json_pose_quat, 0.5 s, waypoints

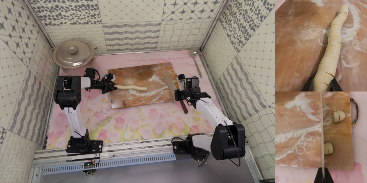R 308 -241 105, 58 21 -79, 24 -97 -9, 3. L 390 161 35, 22 -85 -48, -97 -26 0, 26. Camera -185 20 944, 51 -1 -86, 1 -100 2
{"right": {"position": [0.308, -0.241, 0.105], "rotation": [0.079, -0.940, -0.099, -0.318], "gripper": 0.003}, "left": {"position": [0.390, 0.161, 0.035], "rotation": [0.312, 0.683, -0.524, 0.402], "gripper": 0.026}}

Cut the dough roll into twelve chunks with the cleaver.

{"right": {"position": [0.316, -0.259, 0.110], "rotation": [0.041, -0.936, -0.094, -0.336], "gripper": 0.000}, "left": {"rotation": [0.312, 0.683, -0.524, 0.401], "gripper": 0.025}}
